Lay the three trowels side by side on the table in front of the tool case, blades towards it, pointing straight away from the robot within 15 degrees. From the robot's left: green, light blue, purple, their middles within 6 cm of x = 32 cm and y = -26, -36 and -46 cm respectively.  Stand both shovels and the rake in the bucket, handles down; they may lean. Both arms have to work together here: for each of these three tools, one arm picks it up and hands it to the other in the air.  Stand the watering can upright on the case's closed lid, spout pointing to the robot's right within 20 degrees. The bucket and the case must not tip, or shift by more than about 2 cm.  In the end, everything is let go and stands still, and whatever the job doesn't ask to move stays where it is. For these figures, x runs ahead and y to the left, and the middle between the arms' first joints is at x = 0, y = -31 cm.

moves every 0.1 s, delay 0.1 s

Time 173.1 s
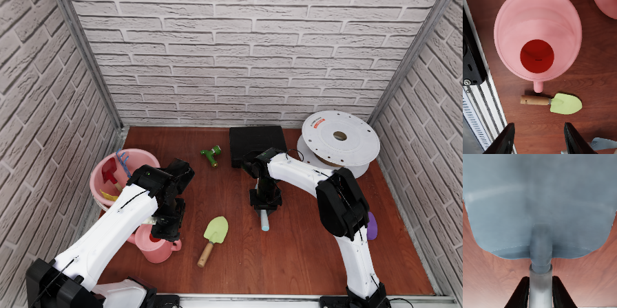C551 R535716351501598478600499499021 L465681321501600501509499600050

R497519502501506501490 L499500498
R498509501501504501490
R500505500500504500490
R501504498499503500526
R502504497499503499526
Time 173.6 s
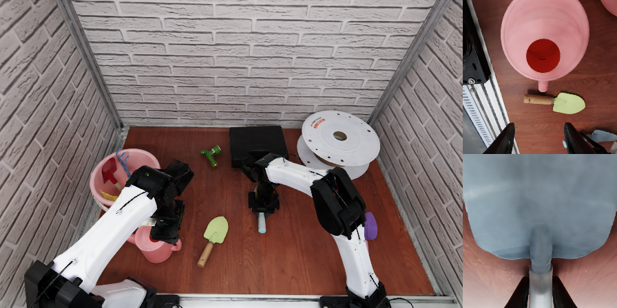C551 R534720352499598480600500496024 L465681320501600500509500600050

R502504497499503499522
R502503497499503499500
R502503497
R502502498
R501496500
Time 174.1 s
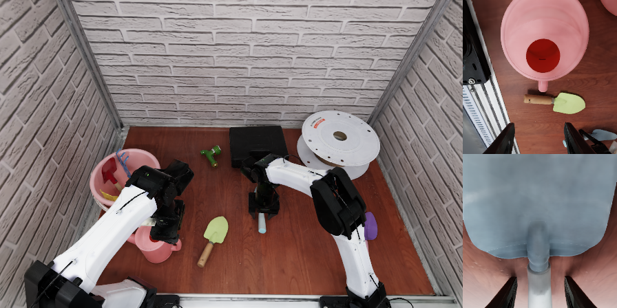C551 R534721351499598480600499494046 L465681320501600500509500600050

R501490501
R502473504
R503458506
R515450503501501501500
R529449495502502500500
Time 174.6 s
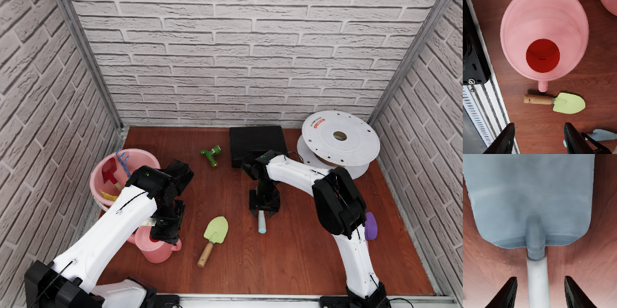C551 R535715353499598479600499492046 L465681320501600500509500600050

R552457482503504499510
R566465475505505499510
R573475472507506499505
R572482478510505500500
R571485482511504500500
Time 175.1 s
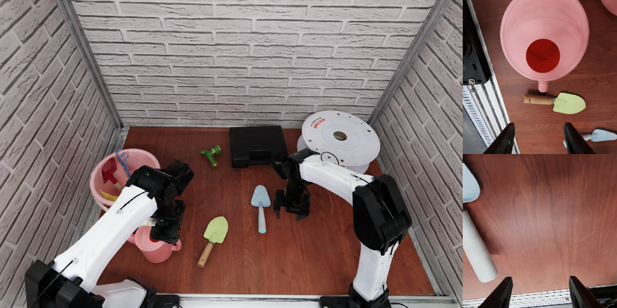C551 R561705341498598479598497479056 L465681320501600500509500600050

R570486483512503500500
R571487483512503499500
R572487482511502498500
R573488481510501497500
R573489479510501497500
